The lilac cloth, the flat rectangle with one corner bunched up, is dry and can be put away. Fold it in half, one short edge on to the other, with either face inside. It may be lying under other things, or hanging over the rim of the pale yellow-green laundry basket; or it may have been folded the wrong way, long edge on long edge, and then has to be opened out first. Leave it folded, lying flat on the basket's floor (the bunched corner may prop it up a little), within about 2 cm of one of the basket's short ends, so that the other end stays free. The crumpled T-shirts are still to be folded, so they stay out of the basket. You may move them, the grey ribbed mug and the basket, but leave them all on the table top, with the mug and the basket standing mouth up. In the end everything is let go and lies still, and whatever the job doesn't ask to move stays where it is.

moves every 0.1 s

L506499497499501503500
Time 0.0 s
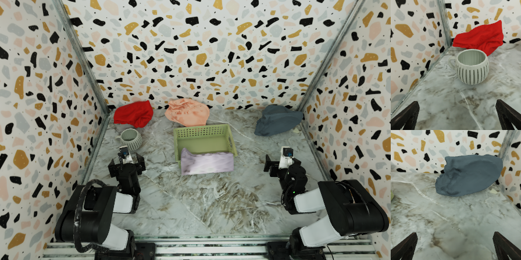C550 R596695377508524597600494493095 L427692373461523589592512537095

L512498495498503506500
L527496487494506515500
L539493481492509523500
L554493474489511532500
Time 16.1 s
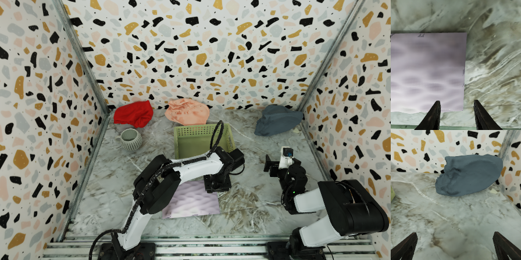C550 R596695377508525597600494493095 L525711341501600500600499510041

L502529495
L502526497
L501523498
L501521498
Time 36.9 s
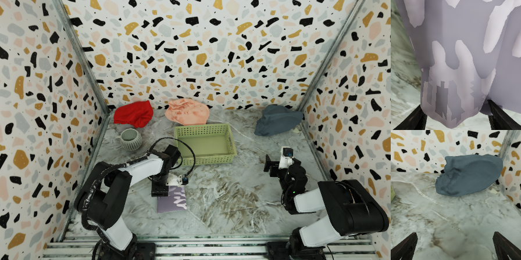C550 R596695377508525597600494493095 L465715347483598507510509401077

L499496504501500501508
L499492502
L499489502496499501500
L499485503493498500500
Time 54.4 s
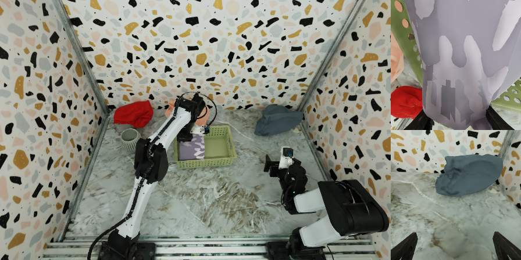C550 R596695377508525597600494493095 L487694403477594523508526404056

L501504487494500499500
L502505488494500499500
L502505488494500499500
L502505489494500499500
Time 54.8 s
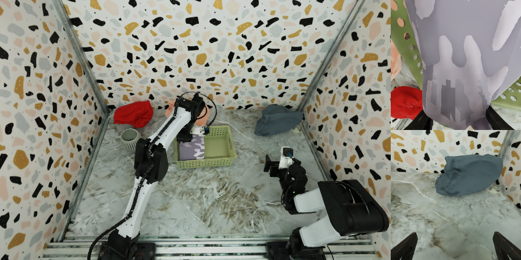C550 R596695377508525597600494493095 L487694401477595521508524403056

L502504492496500499500
L501503495
L501503498
L500502499
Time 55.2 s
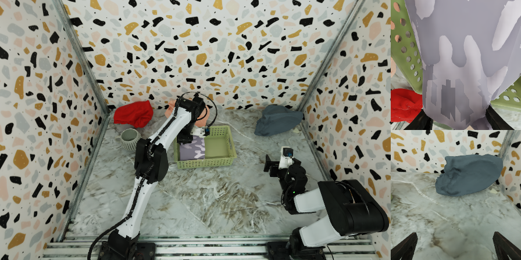C550 R596695377508525597600494493095 L487695400478596519509521403056

hold
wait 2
L499503502
L499506504
L499513509
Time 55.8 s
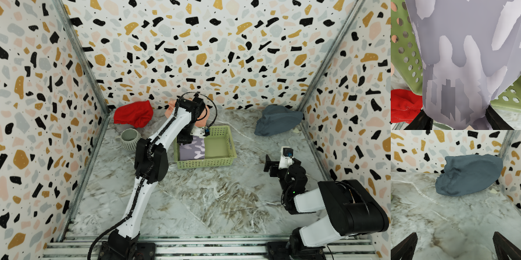C550 R596695377508525597600494493095 L487695400478596518509520402056

L498519515
L497528519
L497536521
L495542521
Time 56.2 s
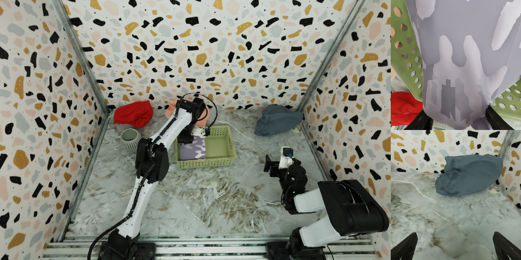C550 R596695377508525597600494493095 L488698402478596520509522403056

L494544520
L494538516
L495535512
L496531509498501502500
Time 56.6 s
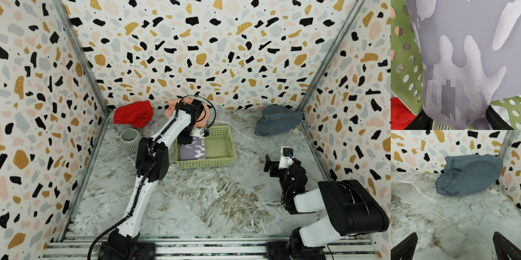C550 R596695377508525597600494493095 L487703405479596521509523403056

L496528508497501502500
L495526506497501502500
L496525506497501502500
L496522505497501502500
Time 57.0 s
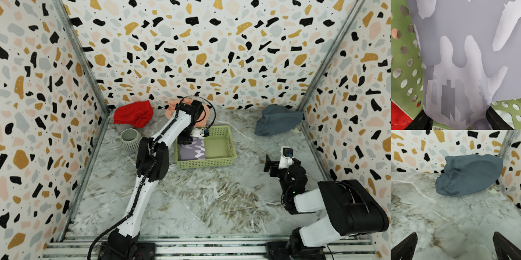C550 R596695377508525597600494493095 L487705406479596520509523403056

L496522505497501502500
L496520504498501502500
L497513501
L497505500
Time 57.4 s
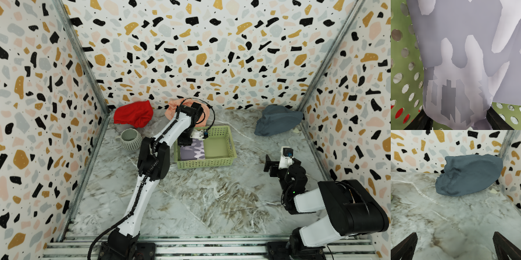C550 R596695377508525597600494493095 L487710407479596519509522403056

L497502499
L497501498
L497501498
L497500498
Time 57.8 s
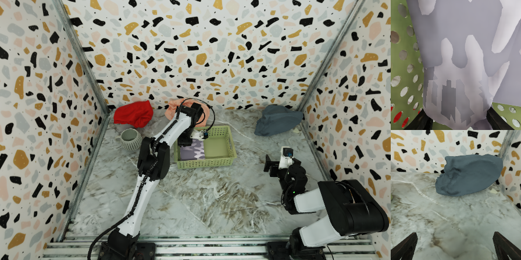C550 R596695377508525597600494493095 L487711407479596519508522403056

L497499498
L498499498
L498498499
L498498499
L498498499
L498498499
L498498499
L499498499
L499498499
L499498499
L499498499
L499498499
L498499500499500499500
L498501500498500498500
L498502500498500496500
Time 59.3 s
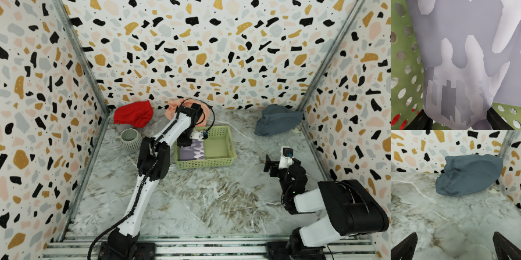C550 R596695377508525597600494493095 L486711407478596519508521403057

L498503501498500495500
L500503501498500495514
L501501501499500496513
L503499501500500496508
